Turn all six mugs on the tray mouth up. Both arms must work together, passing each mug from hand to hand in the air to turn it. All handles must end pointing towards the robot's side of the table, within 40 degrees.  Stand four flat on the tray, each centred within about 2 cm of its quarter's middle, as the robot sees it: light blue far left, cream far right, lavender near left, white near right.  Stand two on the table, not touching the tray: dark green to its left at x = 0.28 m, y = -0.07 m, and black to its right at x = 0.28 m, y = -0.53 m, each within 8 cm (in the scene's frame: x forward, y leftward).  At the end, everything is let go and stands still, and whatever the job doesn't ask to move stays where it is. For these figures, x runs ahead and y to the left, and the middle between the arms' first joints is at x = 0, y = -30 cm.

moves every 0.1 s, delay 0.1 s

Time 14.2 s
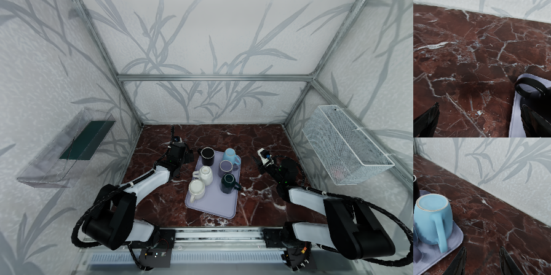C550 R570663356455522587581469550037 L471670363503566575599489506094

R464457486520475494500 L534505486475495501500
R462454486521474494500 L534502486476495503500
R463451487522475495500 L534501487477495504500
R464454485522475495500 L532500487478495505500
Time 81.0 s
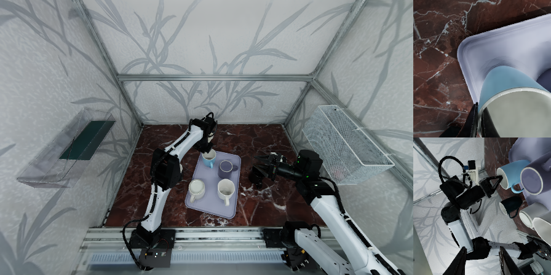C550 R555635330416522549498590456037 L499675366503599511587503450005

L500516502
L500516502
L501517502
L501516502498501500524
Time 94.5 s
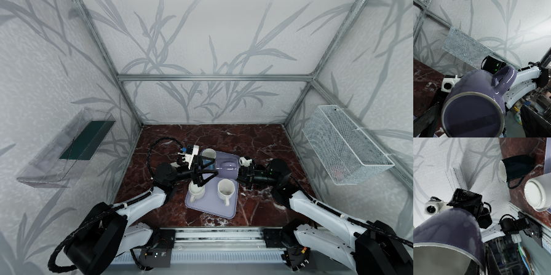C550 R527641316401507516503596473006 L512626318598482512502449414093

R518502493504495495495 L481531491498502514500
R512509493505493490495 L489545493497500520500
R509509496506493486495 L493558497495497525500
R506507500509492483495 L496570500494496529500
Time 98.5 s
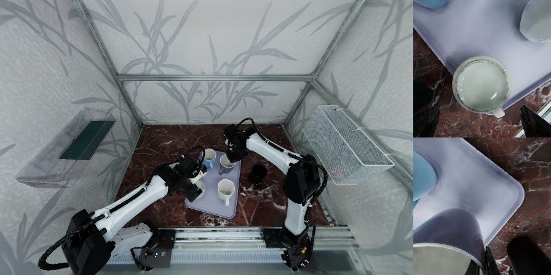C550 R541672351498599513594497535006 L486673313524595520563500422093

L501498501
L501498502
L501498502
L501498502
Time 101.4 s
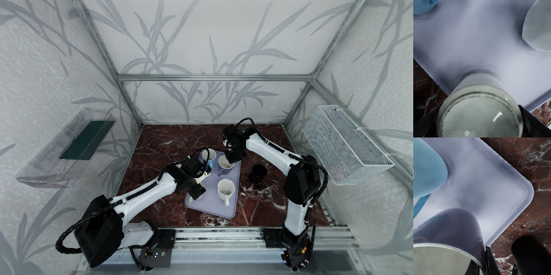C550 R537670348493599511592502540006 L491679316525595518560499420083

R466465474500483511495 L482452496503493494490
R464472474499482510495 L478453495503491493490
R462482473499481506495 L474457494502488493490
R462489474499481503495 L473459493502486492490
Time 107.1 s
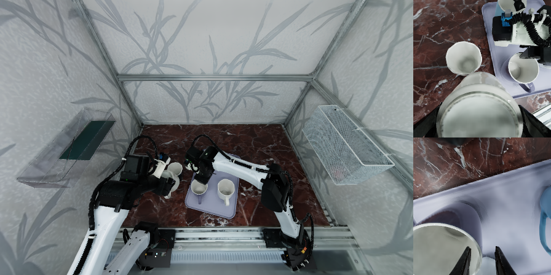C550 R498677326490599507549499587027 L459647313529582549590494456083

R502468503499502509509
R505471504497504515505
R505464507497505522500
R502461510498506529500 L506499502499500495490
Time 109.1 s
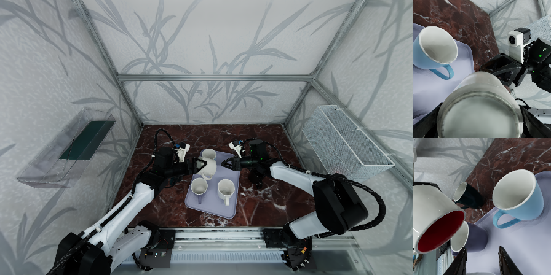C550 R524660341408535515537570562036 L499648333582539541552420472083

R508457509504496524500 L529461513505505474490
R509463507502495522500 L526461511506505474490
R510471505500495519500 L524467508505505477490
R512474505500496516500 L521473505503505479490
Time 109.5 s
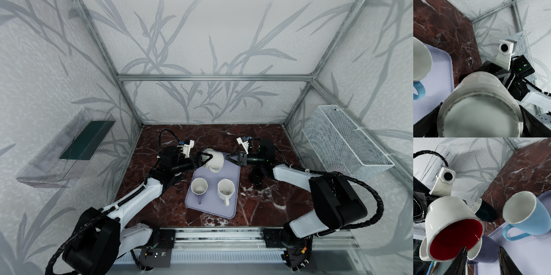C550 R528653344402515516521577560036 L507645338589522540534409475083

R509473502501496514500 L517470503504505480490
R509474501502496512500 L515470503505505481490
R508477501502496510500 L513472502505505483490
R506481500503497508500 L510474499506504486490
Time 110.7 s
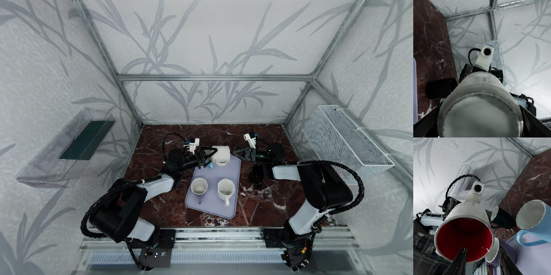C550 R535645346401495511502585553036 L514641342593498535505402481083

R501492500504500501500 L502485497506501496490
R501493501504500501500 L502487497506501497490
R501494501504500501500 L502491498504501498490
R500495501 L501494499
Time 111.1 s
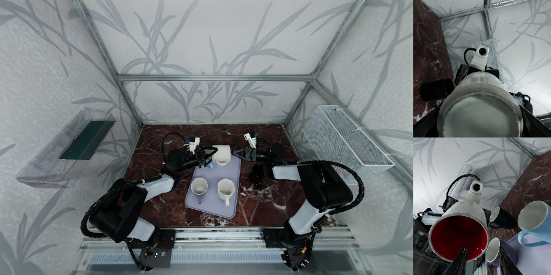C550 R535644346401494511501584555036 L515638342594494534502403477083

R500497502 L500497500
R499498502
R499499502
hold
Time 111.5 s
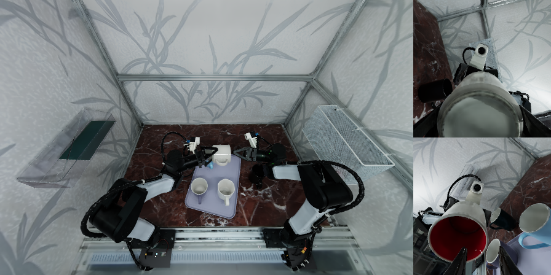C550 R535643346401494510501582557036 L515637341594492534501403476083

hold
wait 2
R495503501
R490504501
R481504502
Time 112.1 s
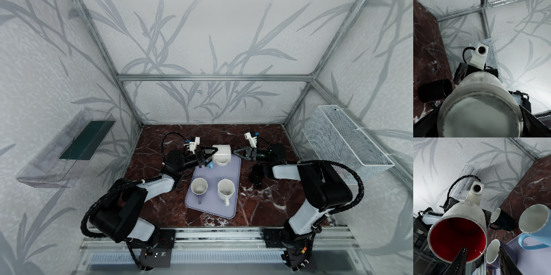C550 R535643347401494510501582557036 L515637341594492534501403476083

R473503502
R471503503
R474503505499503500500
R482503506498504499500
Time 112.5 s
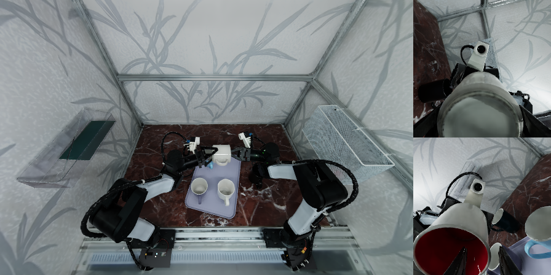C550 R528643346401493508499582557036 L515637341594492534501403476083

R488503506498504499500
R494503505499504499464
R497502504500503500464
R498501503500502500485
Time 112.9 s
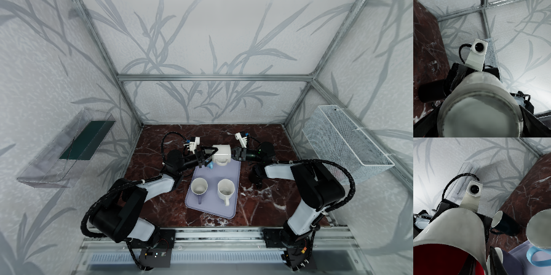C550 R523644347401494510500583556012 L515637341594492534501403476083

R498501502500502500493
R498501502500502500493
R498501502500502500493
R499501502 L500500500501500501514
R499501502 L499500500501500501512
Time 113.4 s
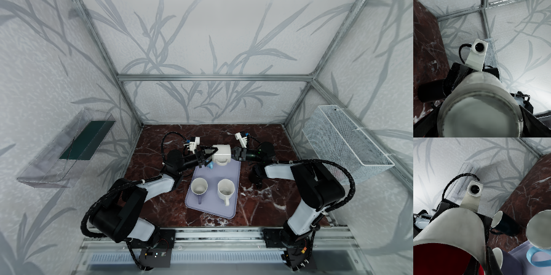C550 R523644347401494510500583556008 L515637341594492534501403476083

R503501502 L494500500501500500510
R509500501500501500495 L488501499
R517500500500500500495 L480501498
R523500499500500500495 L472501497
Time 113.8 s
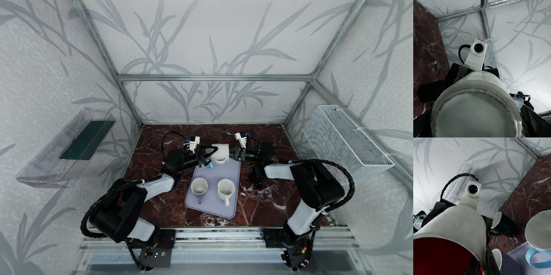C550 R523644347401494511501583556007 L515637342594493533501403476094

R526505498501501495495 L463503497499498504500
R524510496501502491495 L460504496498496507500
R514514490507502485495 L460516494495495514500
R507514485513501482495 L461535495490494519500
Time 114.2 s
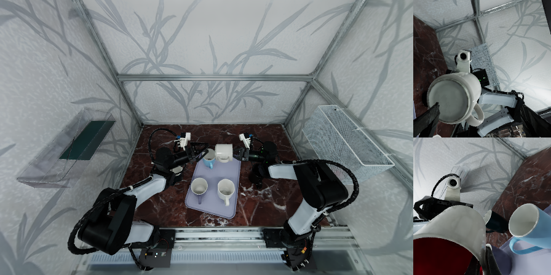C550 R529650350401501517510584553007 L503629342593490537503406466094

R505519484515500478495 L459548498486491523500
R505526484513499475495 L458553499486489525500
R507525486510497474495 L457551497485490526500
R509516490509495474495 L456547495485491526500
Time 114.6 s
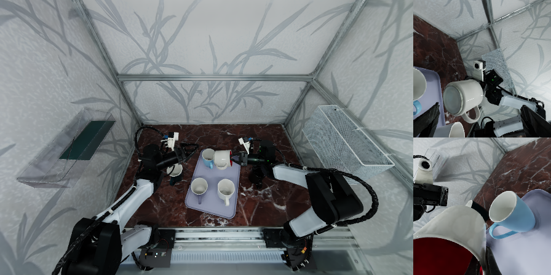C550 R531660347405523521531575558007 L490631343588506547524409467094

R512503494509493475495 L455546492484493526500
R515495495508491476495 L455546487482495525500
R517489495506490477495 L455546483479497523500
R519487495503490477495 L456543479477499522500
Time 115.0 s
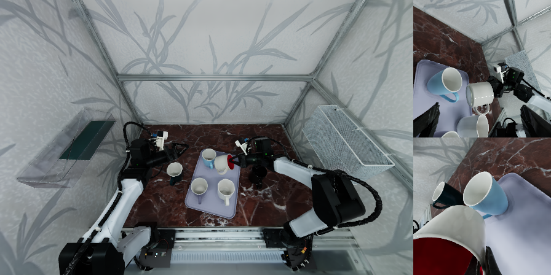C550 R535667348416550521551559562007 L476634344578527556549417472094

R519488497501490478495 L460541476476501520500
R520492499499491478495 L464541473475502517500
R518498501496492477495 L471540471475503513500
R516500502495492477495 L477536471476503510500
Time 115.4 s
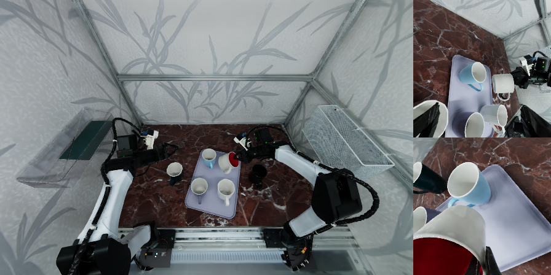C550 R541665352433572519561540568007 L462636343569548555566428480094

R511500504496493478495 L487531475479503506500
R507500506496493478495 L495528479482502502500
R503503507496494478495 L499525482484501499500
R500505509496495478495 L500523486486500498500
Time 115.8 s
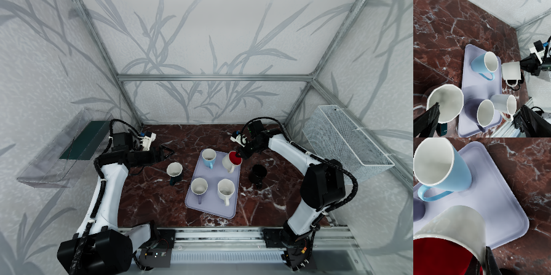C550 R545668357455588513565522572007 L458639339565558549572433484094

R499508507497496478495 L499520488487499497500
R498509506497496477495 L499519490488499497500
R498510504497497480495 L499517491489499497500
R498511503497499483495 L501513492492499498500
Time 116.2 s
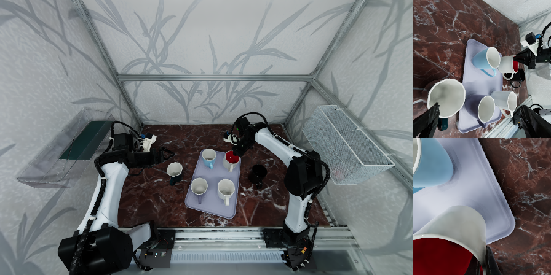C550 R543673362480597511564505576007 L457641338566560545572432487094

R502511499497501490495 L501509493495500499500
R503511496498502496495 L501506495497500499500
R503503495498502501495 L501503497
R501500494498502503495
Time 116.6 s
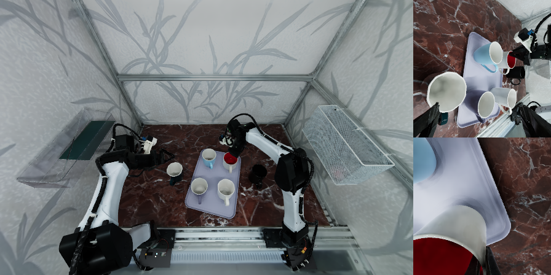C550 R543678363493599510562496578007 L457644336566562542571430491094

R499496496498502504495
R498495496498502505495
R498495495498502505495
R498495495498502505495
R497500495498502505495
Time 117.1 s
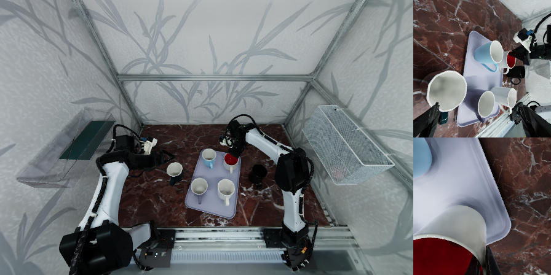C550 R544679363495599510562496578007 L458645336566562542571430492094

R496503496498502504495
R497506498499502504495 L500498501
R497509500500501503495
R498510500501501503495
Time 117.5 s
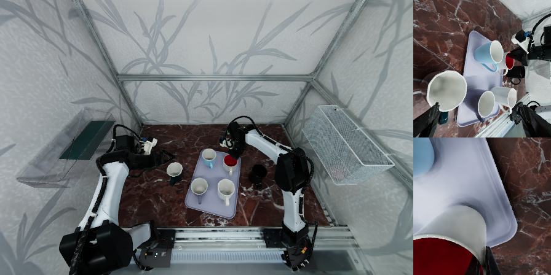C550 R544682361493599508563498578007 L458645336566562542571430492094

R498509500501501503495
R498509501
R499510502
R498509502500501500523
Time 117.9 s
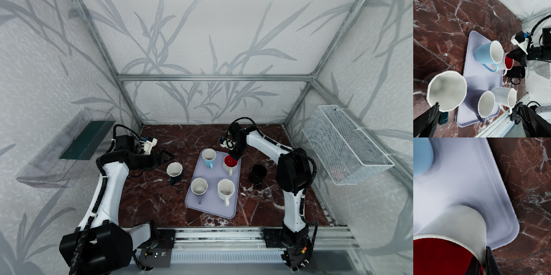C550 R544682361491599508563499577007 L457645336566562542571430492094

R498508502500501500523
R499503501500501500517
R500500499
R500492498
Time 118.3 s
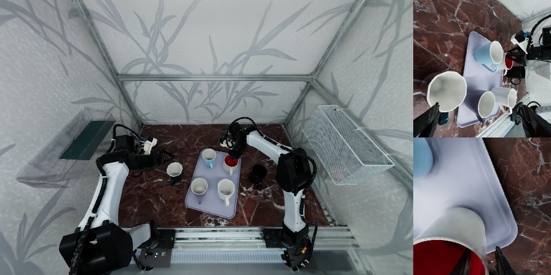C550 R544682362490599510563499577028 L457644336566562542571430492094

R500484498
R500475499
R500471497
R508468491497503501500
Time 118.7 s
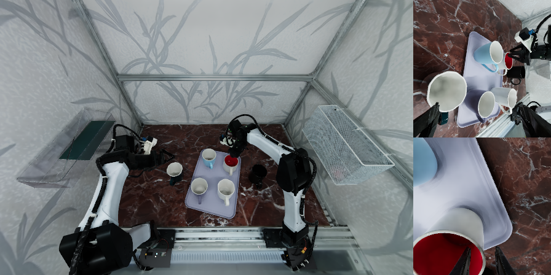C550 R543677364490599511563498577028 L457644336566562542571430492094

R514466485497506502500
R523466478497509504540
R529463476498513507540
R534467473498516509540
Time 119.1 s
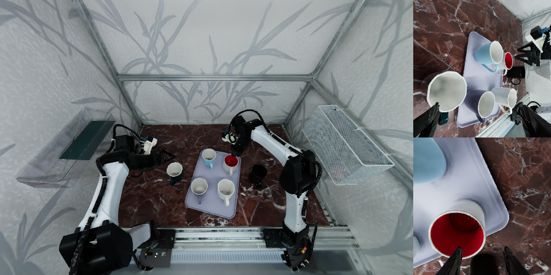C550 R546668361488599511567500575057 L457644336566562542571430492094

R534473472497517510527
R532479472497518512518
R530482473497519513500
R529481475499520514500
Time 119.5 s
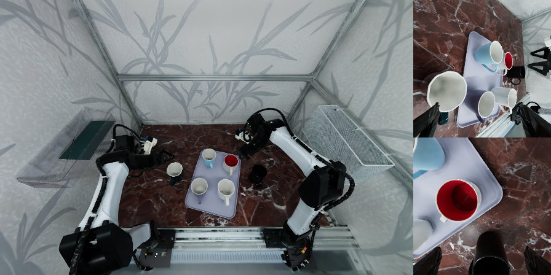C550 R558659352481597513578507562093 L457644336566562542571430492094

R527480478501520514500
R526479479502520514500
R524481480502518513500
R516487486501513510500
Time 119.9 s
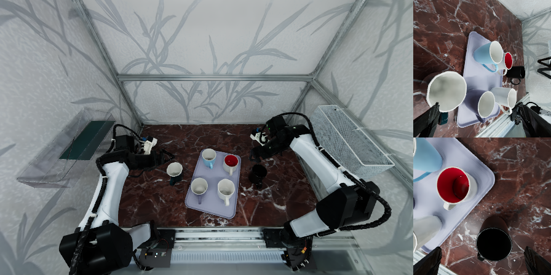C550 R567653345473595519587515547093 L458644336566562542571430492094

R513490489500510509500
R511493490499508507500
R512494489499508506500
R510494488499507505500
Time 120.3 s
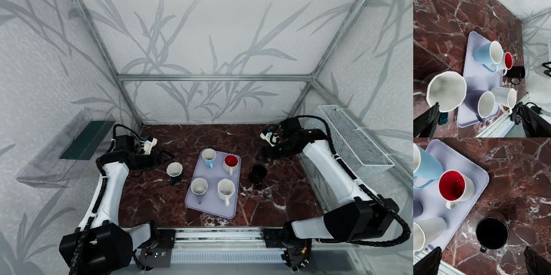C550 R574648342468591525591522535093 L458644336566562542571430492094

R507495488499505505500
R506497489498504504500
R506499490498504504500
R505499491498504504500
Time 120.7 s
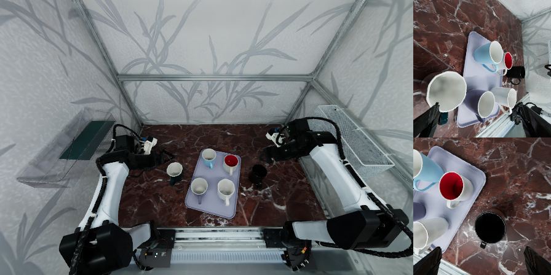C550 R577646340467590529592524531093 L458644336566562542571430492094

R505499490498504504500
R505498491499504504500
R504499492498503503500
R501500493498502502500
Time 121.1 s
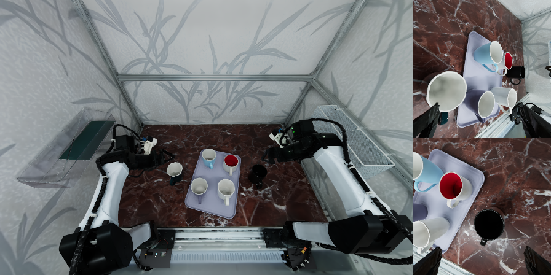C550 R579645338466589530593526527093 L458644336566562542571430492094

R499501495498501502500
R499501496
R499501496
R499501496
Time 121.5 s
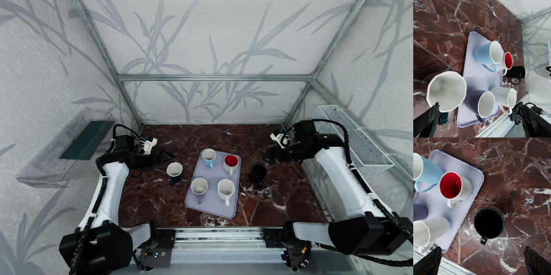C550 R579644337466589530593527526093 L458644336566562542571430492094

R500501497
R500501498
hold
hold
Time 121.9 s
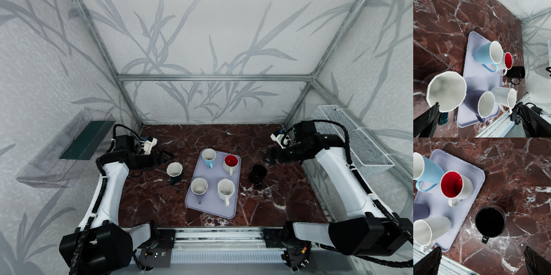C550 R579644337465589530592528526093 L458644336566562542571430492094

hold
hold
hold
hold
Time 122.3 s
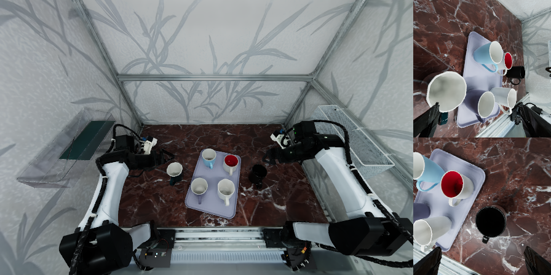C550 R579645336464589529592529525093 L458644336566562542571430492094

hold
hold
hold
hold
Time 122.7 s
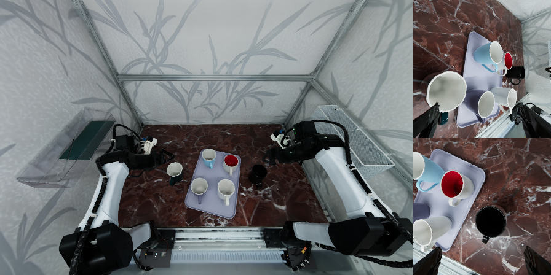C550 R579645336464589529592529525093 L458644336566562542571430492094

hold
hold
hold
hold
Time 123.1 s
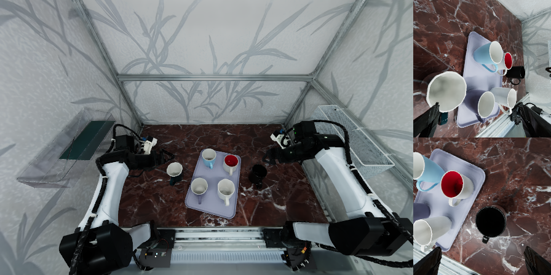C550 R579645336464589529592529525093 L458644336566562542571430492094

done
